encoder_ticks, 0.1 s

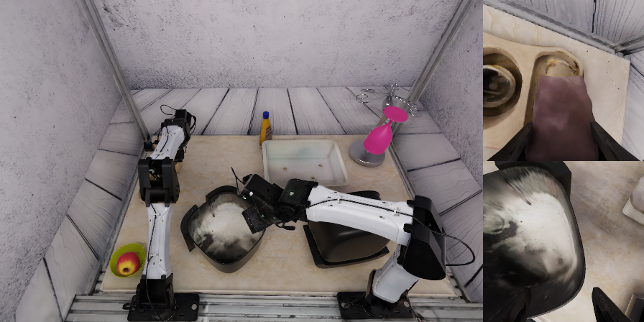R joints 63 93 79 -51 12 29, 211 22 178, 38 26 -89, 51 -86 -3, 60. L joints -1 148 138 -63 -30 -102, 561 375 77, 26 50 -83, 91 14 38, 53. Camera -176 53 880, 65 2 -76, 0 -100 -3
2764,3110,2943,1464,2190,2383,60,2032,3734,3614,1331,1709,891,53

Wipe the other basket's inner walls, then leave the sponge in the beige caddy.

2751,3070,2919,1509,2099,2220,60,2033,3743,3616,1335,1703,888,72
